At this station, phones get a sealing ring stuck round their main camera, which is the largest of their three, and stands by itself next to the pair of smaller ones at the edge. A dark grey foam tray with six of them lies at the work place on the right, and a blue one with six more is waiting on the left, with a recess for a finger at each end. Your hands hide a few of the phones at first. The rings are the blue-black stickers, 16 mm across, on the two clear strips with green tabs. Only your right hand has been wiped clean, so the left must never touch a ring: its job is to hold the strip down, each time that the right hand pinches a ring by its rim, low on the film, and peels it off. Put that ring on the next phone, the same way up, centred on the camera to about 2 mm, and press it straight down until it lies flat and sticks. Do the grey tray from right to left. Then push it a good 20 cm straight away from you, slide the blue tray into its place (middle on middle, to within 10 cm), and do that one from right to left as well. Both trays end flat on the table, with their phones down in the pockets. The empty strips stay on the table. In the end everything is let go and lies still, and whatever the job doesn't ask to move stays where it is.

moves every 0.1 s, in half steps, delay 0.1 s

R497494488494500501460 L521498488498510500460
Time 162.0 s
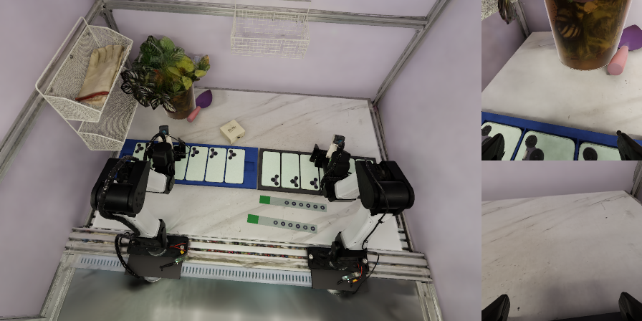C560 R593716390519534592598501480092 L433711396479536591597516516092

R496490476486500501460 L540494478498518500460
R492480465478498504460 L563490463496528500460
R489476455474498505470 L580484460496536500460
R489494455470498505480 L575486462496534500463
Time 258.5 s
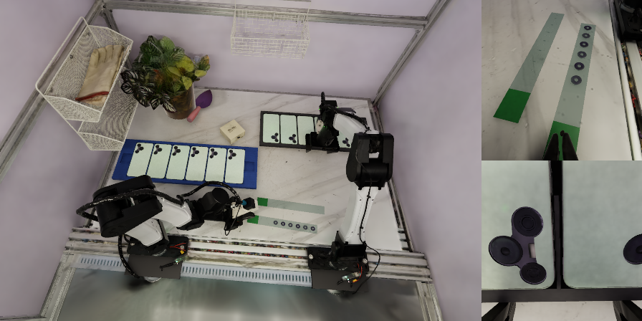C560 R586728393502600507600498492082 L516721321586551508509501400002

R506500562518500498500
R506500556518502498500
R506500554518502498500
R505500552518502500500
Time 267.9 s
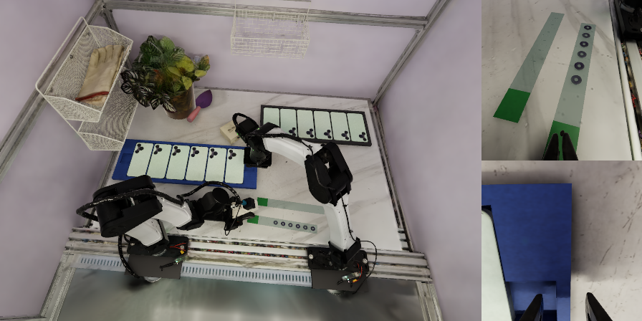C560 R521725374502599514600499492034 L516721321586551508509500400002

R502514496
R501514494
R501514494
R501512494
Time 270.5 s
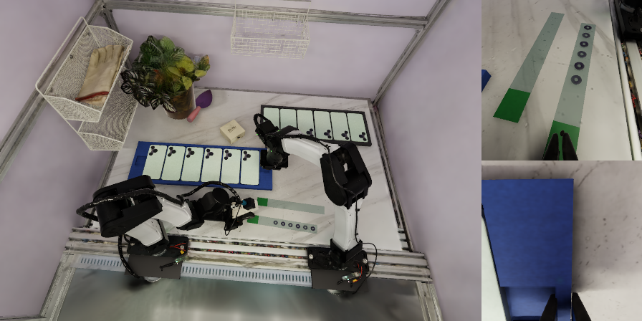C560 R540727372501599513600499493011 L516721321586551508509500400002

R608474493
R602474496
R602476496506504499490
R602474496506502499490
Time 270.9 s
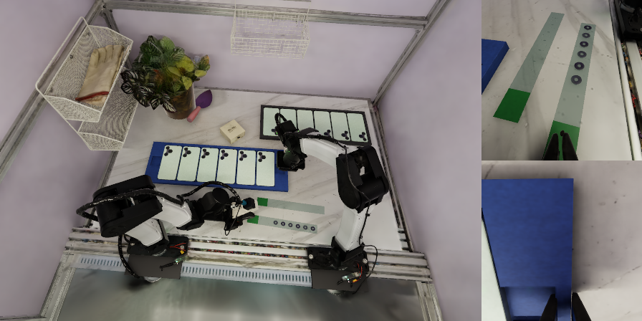C560 R555727370502599511600499492011 L516721321586551508509500400002

R600476496506502501490
R600476494506502501490
R600476494508502501490
R596476494508502501504
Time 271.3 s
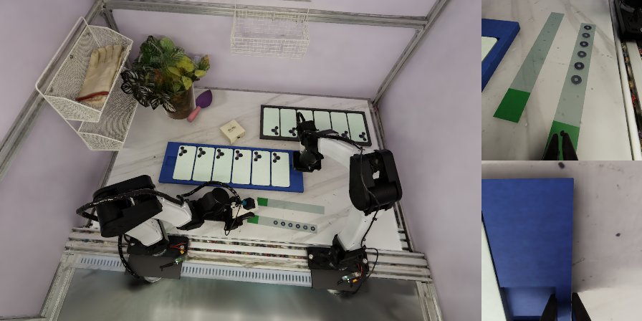C560 R570727369502599511600499492011 L516721321586551508509500400002

R596476494508502499500
R596476494508500499490
R594476494508500499490
R596476492508500499490
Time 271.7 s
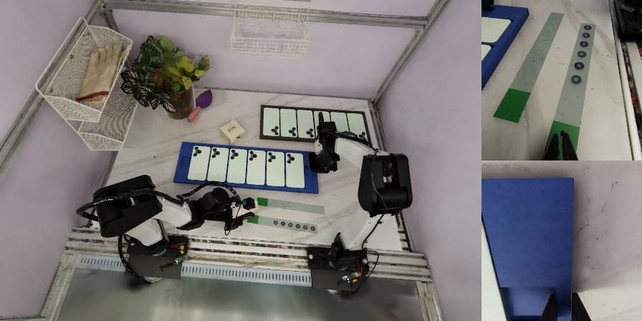C560 R584727368501599510600499491011 L516721321586551508509500400002

R596476492508500499504
R594476492508500499500
R596476492508500499490
R596478492508500499490
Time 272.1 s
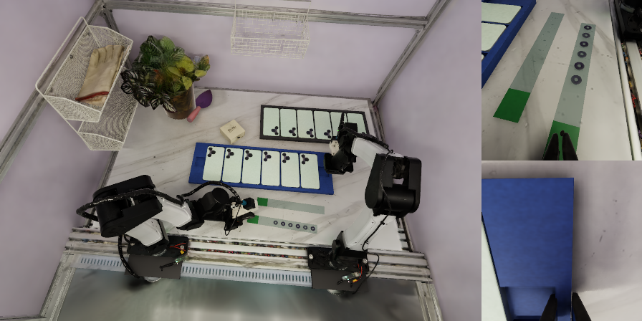C560 R598727367501599510600500490011 L516721321586551508509500400002

R592478495508500499490
R594478498508498499490
R595478502508498497504
R595478504508496499500
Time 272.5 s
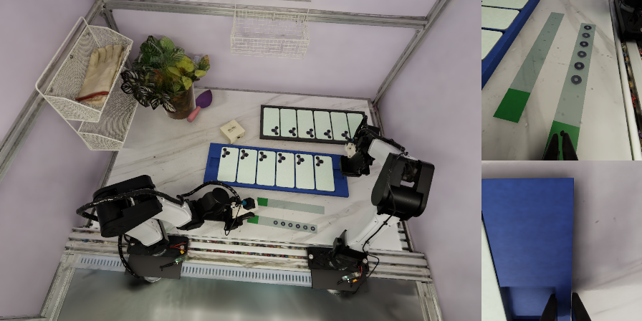C560 R613726364501600510599500489011 L516721321586551508509500400002

R595478504508498499490
R597478504508498499490
R595478504508498497490
R591478503508498497490
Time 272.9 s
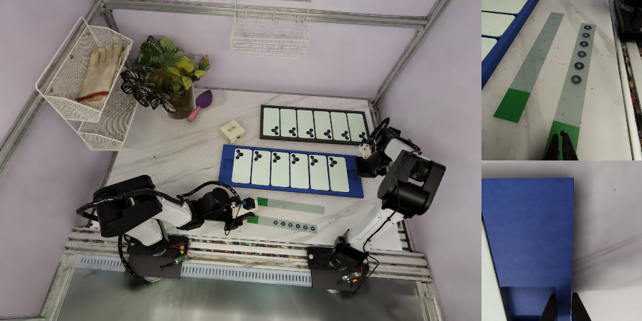C560 R627726363500600510600501490011 L516721321585551508509500400002

R581480502508498497490
R571480503508500497490
R559480504508500497490
R551480505508500497490
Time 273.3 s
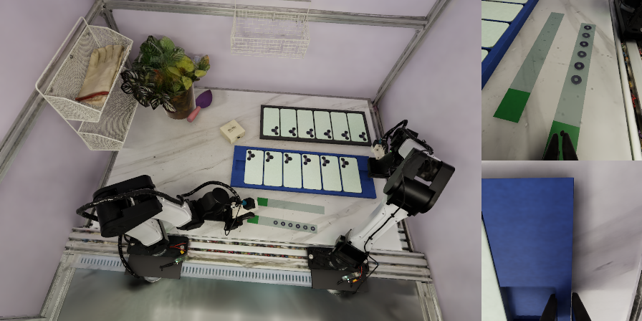C560 R637726363500599510600501491011 L516721321585551508509500400002

R543480504508500497490
R539482504508502497490
R537484504508502497490
R537486504508502497490
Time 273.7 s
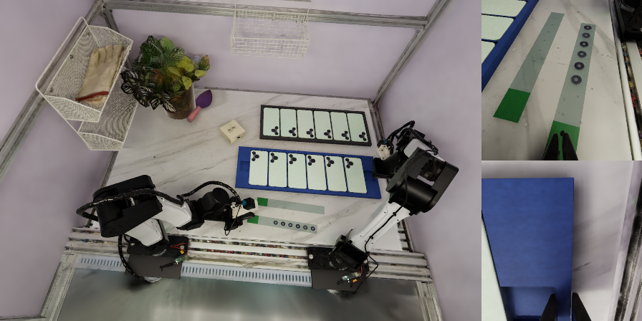C560 R640726363500599511600501491011 L516721321585551508509500400002

R539490504508502497490
R541492504508502495490
R539492504508502495490
R535492504505502493490
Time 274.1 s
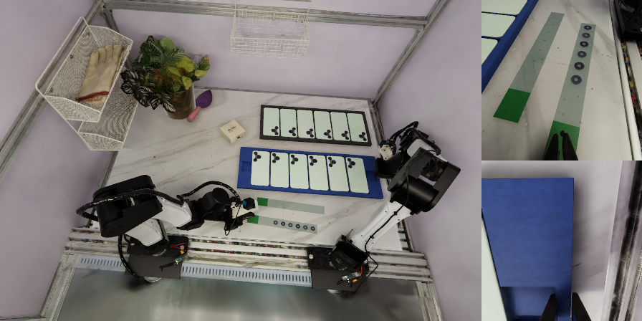C560 R642726362498599511600503492011 L516721321585551508509500400002

R531492505505502493490
R529492505507502493490
R529492505507502493490
R529492505507502493490
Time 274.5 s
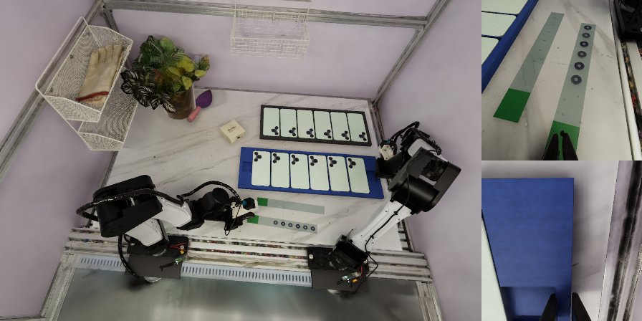C560 R643726362498599511600503492011 L516721321585551508509500400002

R529492505505502493490
R523492508505502493490
R515494511505502493490
R509494511506502495490
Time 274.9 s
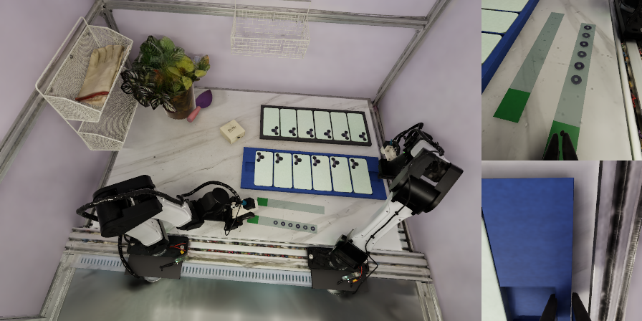C560 R646726362500599511600501491011 L516721321585551508509500400002

R505494512
R501494510
R501494510
R501494510
R501494510
R501494510
R501494510
R501494508
R501494508
R501494508504502500504
R501494508
